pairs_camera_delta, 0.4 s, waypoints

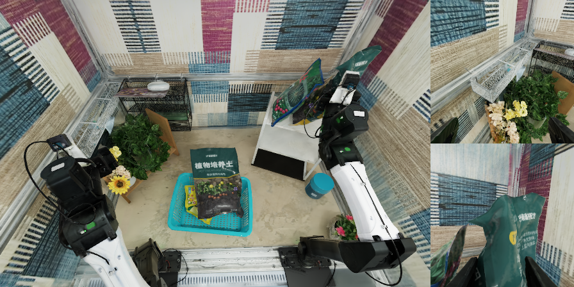R 401 -188 584, 36 -88 31, 91 26 -32, 53. L -373 34 516, -54 -50 68, 83 -43 34, 94. Camera 895, -1 -63 -78

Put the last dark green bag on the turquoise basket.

R: position x=+1 y=-1 z=-3 rotation rx=+1.0 ry=-0.8 rz=-0.3 grip=-41 | L: position x=+0 y=+0 z=+0 rotation rx=-0.1 ry=+0.0 rz=+0.0
